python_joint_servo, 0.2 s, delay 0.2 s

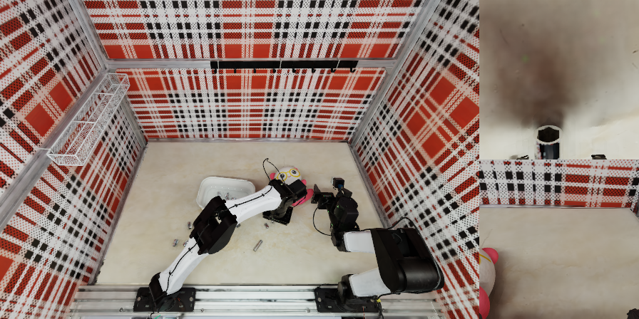R joints 3 85 16 57 5 -1, 379 -306 116, 97 -6 -22, -5 -100 4, 87. L joints -57 136 117 -65 -4 -36, 279 -94 37, 12 -5 -99, -35 -94 0, 36. Camera -114 51 886, 64 0 -77, 0 -100 0
right.servo_j([0.052, 1.485, 0.272, 0.999, 0.094, -0.019])
right.gripper.move(0.087)
left.servo_j([-0.986, 2.368, 2.034, -1.132, -0.072, -0.620])
left.gripper.move(0.036)

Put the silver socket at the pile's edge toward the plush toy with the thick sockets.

left.servo_j([-0.976, 2.388, 1.991, -1.089, -0.073, -0.614])
